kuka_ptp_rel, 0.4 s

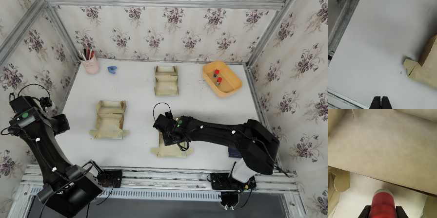R joints 60 98 61 -43 10 44, 186 -25 48, 26 8 -96, 27 -96 -1, 25. L joints 43 61 58 -66 7 18, 175 440 177, 37 17 -92, 42 -91 0, 0. Camera -118 15 832, 51 0 -86, 2 -100 1

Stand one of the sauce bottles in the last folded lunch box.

R: PTP_REL {A1 -0.01, A2 0.00, A3 -0.25, A4 0.19, A5 0.00, A6 -0.06}
R: GRIP(20.3)
